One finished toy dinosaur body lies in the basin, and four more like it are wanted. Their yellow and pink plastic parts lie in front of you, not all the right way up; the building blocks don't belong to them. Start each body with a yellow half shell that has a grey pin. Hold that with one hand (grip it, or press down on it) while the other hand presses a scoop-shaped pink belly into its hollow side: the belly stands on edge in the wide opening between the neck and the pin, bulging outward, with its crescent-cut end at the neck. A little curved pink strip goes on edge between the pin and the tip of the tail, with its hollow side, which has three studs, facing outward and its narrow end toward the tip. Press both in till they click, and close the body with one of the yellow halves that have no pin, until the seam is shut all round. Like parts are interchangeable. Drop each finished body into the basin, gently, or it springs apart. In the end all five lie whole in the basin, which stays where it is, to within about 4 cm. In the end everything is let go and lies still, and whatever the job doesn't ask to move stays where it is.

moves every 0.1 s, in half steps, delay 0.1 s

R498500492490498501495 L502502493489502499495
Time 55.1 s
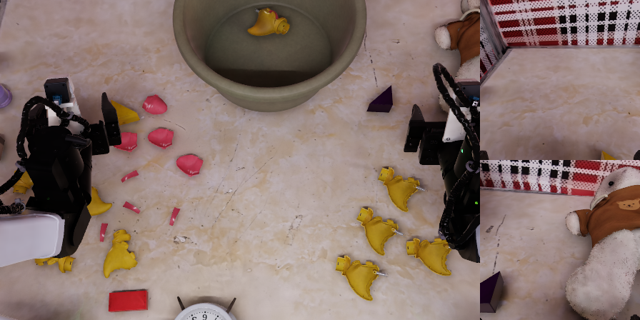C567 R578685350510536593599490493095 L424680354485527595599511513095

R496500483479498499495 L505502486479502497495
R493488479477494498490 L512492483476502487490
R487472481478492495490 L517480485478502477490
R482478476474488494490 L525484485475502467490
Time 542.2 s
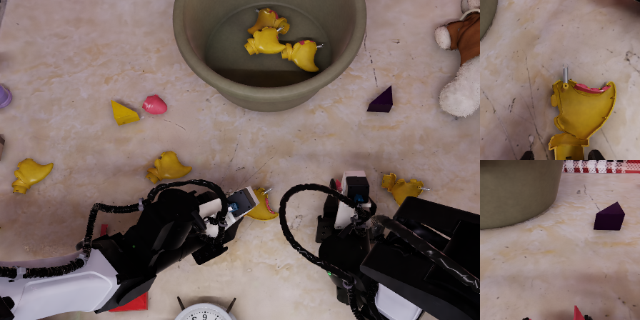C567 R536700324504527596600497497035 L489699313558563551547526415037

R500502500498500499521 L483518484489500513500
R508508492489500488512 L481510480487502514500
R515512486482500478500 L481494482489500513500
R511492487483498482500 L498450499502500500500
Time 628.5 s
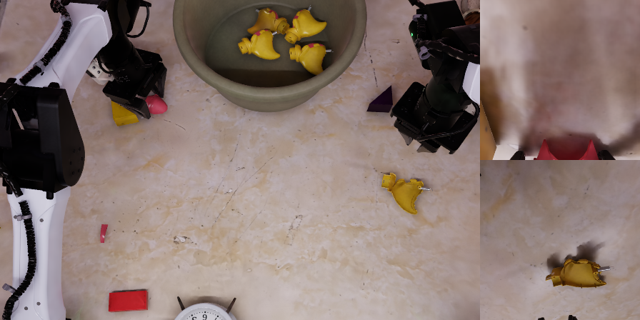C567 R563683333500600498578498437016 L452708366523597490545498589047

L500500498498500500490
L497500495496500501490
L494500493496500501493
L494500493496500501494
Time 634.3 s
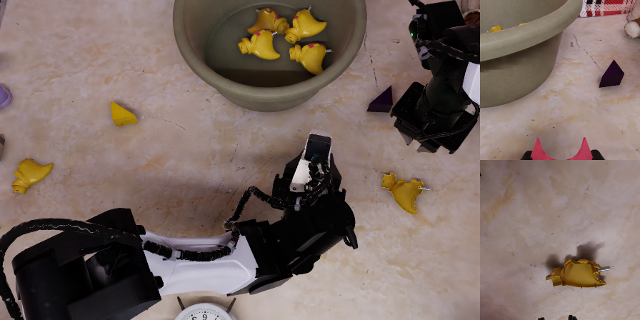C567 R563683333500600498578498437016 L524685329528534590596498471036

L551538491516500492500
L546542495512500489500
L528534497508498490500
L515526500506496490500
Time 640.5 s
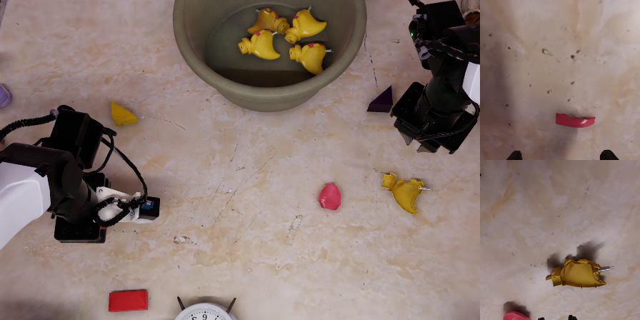C567 R563683333500600498578498437016 L432699308495600501500501400052

L511502479490500492500
L509502479490498494500
L504502483491498496500
L502502485493498498500
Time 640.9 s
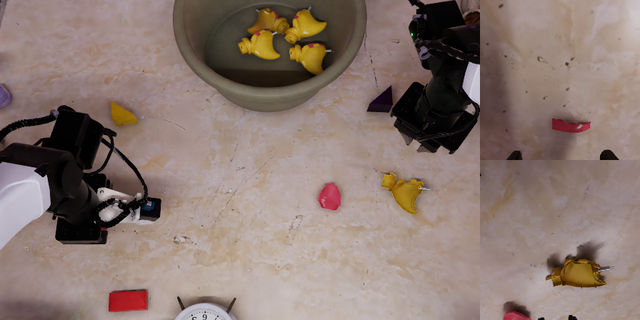C567 R563683333500600498578498437016 L434699307498600499499499400052

L499502490
L499502496
L500500498
hold
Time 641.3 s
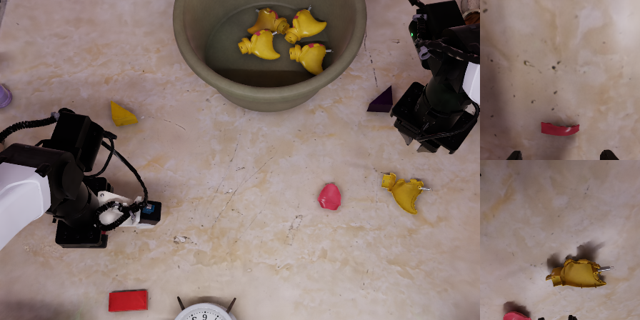C567 R563683333500600498578498437016 L434700305499600496499496400052

hold
R497476503504498501514 L496500501500500500495
R494452508506496500514 L494500501500500500495
R451458496511482501507 L496512501500500500494
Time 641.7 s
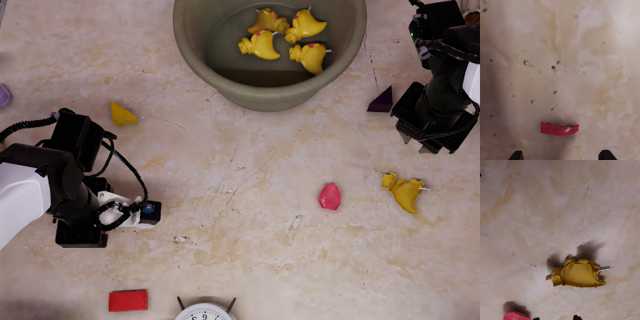C567 R562682333500600498578499437026 L434700305499600496500496400049

R413472481513466503500 L496524501
R386508457511456503500 L497530503
R382530449511456503500 L498530509
R390550456511460503500 L500520516508500498500
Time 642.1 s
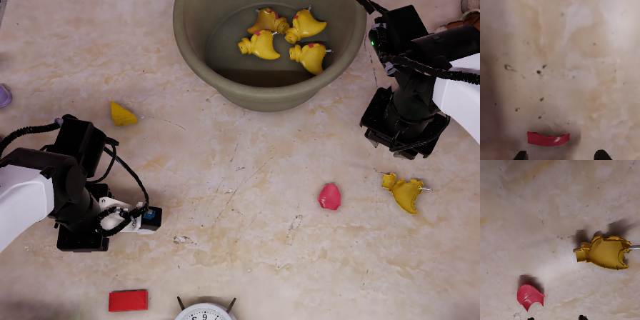C567 R548681329499600501588501452029 L434703303498600493500493400044

R392562465512464505500 L501516518508500500500
R417570473505472503500 L501514518508500500500
R441582480498480499500 L498514517506500499500
R471570493493492496500 L499514513
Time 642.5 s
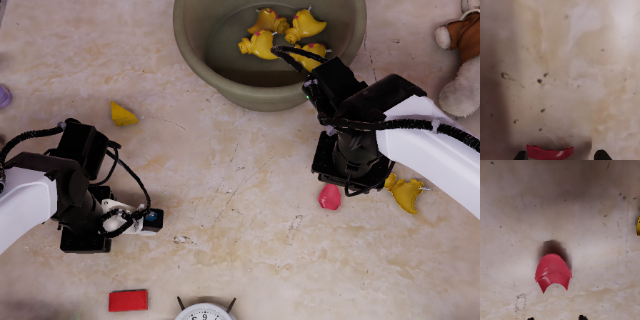C567 R532691321499600502596502472029 L434706304499600494500494400044

R491554498493498496500 L499514513
R499524502 L499512513
R500510502 L499510513
R502508500 L499506513
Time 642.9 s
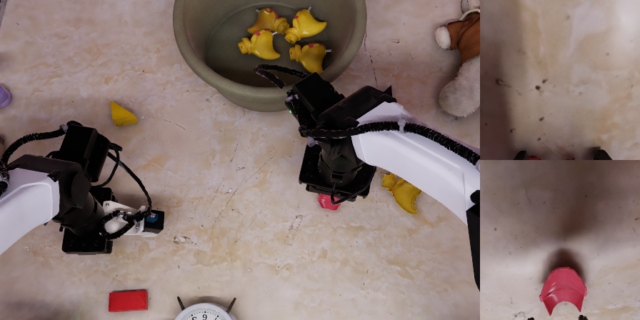C567 R529698320501600498597499475029 L434708304499600494500494400044

R503506497 L499506511
R503508497 L499506511
R503508497 L498504509
R503506497 L498504509
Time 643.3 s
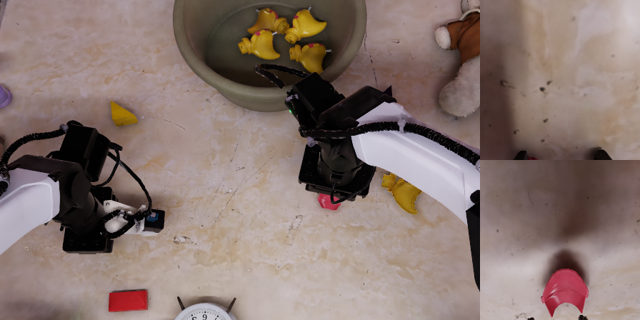C567 R529698320501600499597499475029 L434708304499600494500494400044

R503504497 L498504509
R502504500 L500504506
L499504502
hold
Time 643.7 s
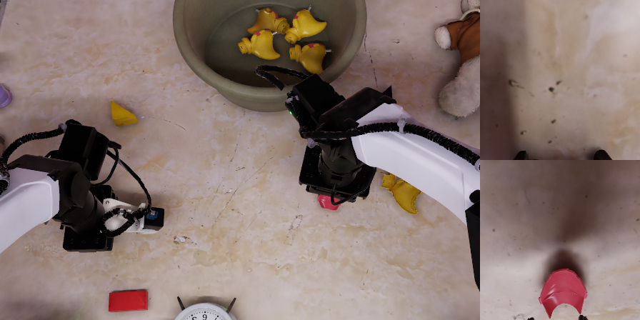C567 R530699320501600498597499475029 L434708305499600496500496400044

hold
hold
hold
R496512499500496500500
R492524500500490500500
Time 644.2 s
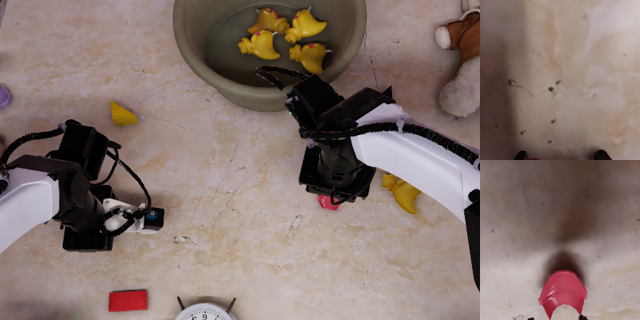C567 R530699320501600498597499475029 L434708305499600496500496400044

R492530500500490500500
R494528501500492500500
R492520502502494501500
R492514502502494501500
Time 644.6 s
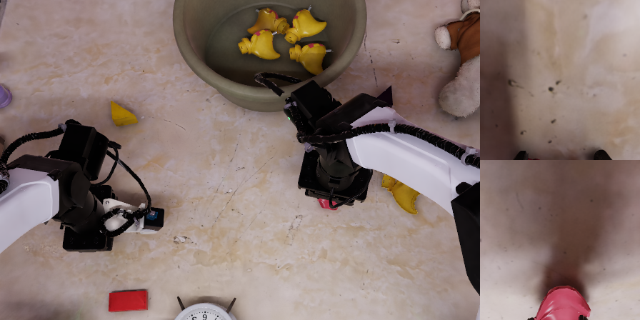C567 R530704320502600497597498476029 L434708305499600496500496400044

R492512502502494501500
R494512501502494501500
R494514500
R496514499
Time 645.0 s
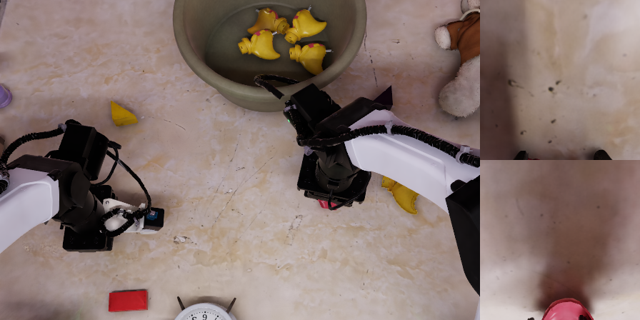C567 R529706320501600498597498476029 L434708305499600496500496400044

R494510500
R494508500
R494504500
R496502499
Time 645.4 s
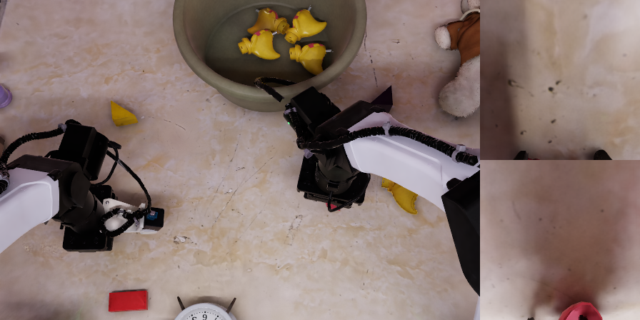C567 R529708320501600498597499476029 L434708305499600496500496400044

R495502497
R495502497
R495502497
R496502499
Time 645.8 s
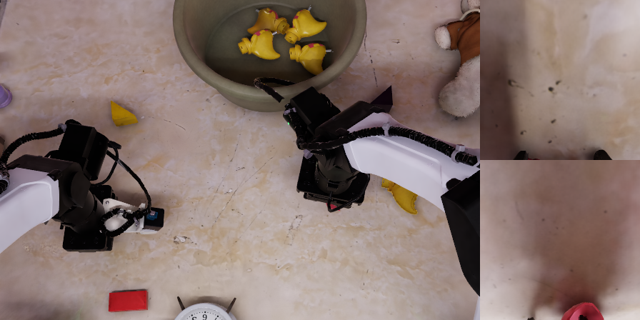C567 R529708320501600499597499477029 L434708305499600496500496400044

hold
R500500500500500500495
R502500500500502500495
R502498500500502500494
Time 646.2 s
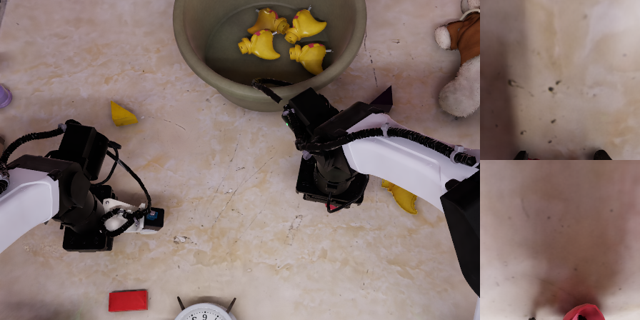C567 R529708320501600499598499478026 L434708305499600496500496400044

R500498500500502500494
R500496500500502500494
R500494500500502500494
R498492500500502502494
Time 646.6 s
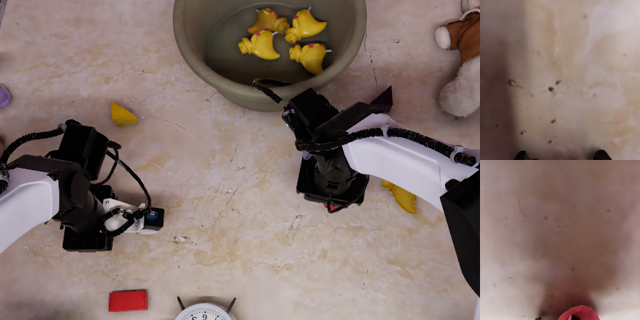C567 R529708320502600499598498478019 L434708305499600496500496400044

R498492500500502502494
R496490501500502502494
R496488501500502502495
R497486503500502502495
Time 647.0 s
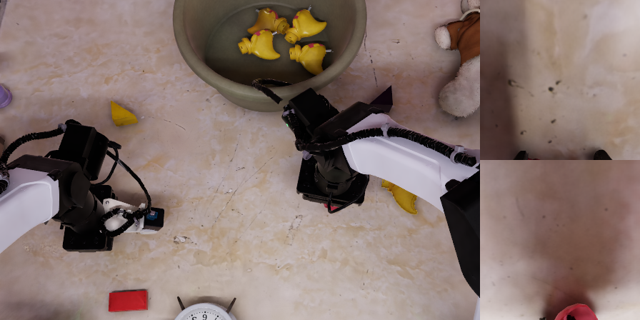C567 R529708320502600499598498478014 L434708305499600496500496400044

R497484503500502502495
R497478503500502502495
R496474501500502502495
R497476503501502504495
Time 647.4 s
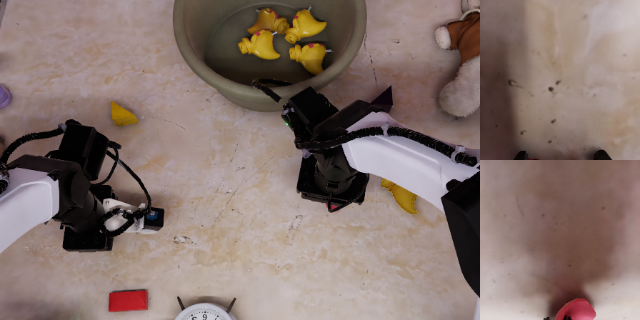C567 R530707320503600498598497478008 L434708305499600496500496400044

R497478503501502504495
R495480503503502503495
R495480503503502503495
R495480503503502503495
R494480501501502504507
R495480503
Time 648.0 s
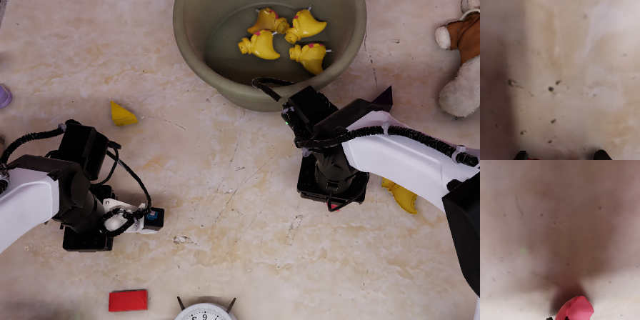C567 R530706320503600498598496478006 L434708305499600496500496400044

R497480503
R497482505
R499488504
R501494504
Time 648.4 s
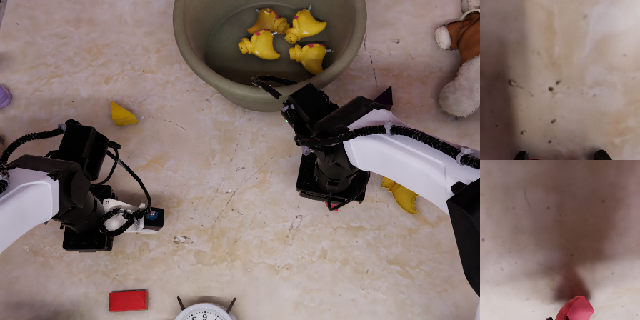C567 R529704320501600498598498478006 L434708305499600496500496400044

hold
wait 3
L500500500500500502495
L500500500500500502495
L500500498500500502490
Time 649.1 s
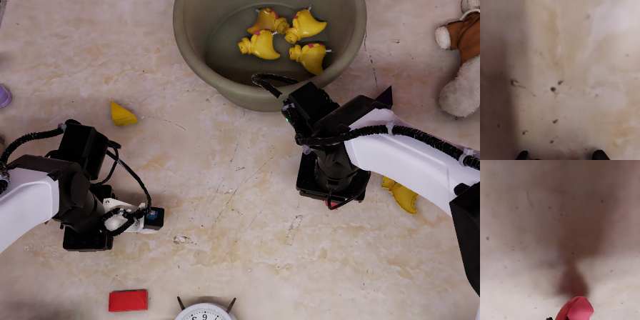C567 R529704320501600498598498478006 L434708306499600496500496400041

L499500496498500500490
L499500494498502500490
L498500492498500500493
L498500492496500501495
